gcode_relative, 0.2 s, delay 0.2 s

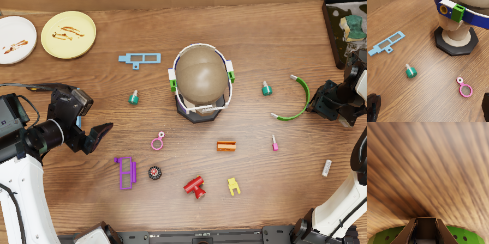R 366 -340 19, 12 23 -97, -86 51 1, 17. L 294 250 224, 58 -57 -58, -71 -71 0, 89. Camera 36 34 888, 33 1 -94, -3 -100 -3

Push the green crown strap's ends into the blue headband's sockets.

T1 G91 G1 X13.0 Y4.1 Z27.0 A-2.6 B-1.3 C4.0 S0.0
T2 G91 G1 X0.0 Y0.0 Z0.0 A0.0 B0.0 C0.0 S89.1
